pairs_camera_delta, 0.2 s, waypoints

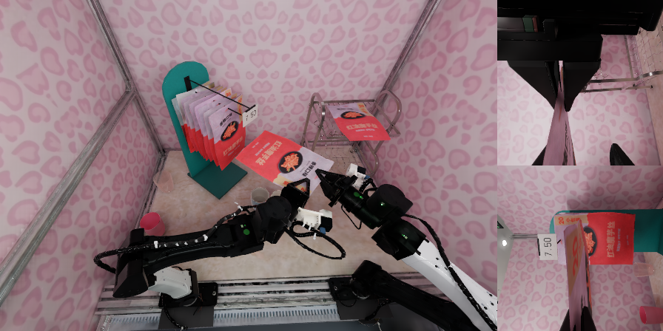R 213 24 621, -63 -62 48, -3 63 78, 4. L 164 62 609, 62 -56 56, -5 68 73, 43. Camera 870, 0 -66 -75

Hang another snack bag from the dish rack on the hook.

R: position x=+0 y=+0 z=+0 grip=-3 | L: position x=-1 y=-14 z=-9 rotation rx=+1.5 ry=+1.1 rz=-1.1 grip=-6
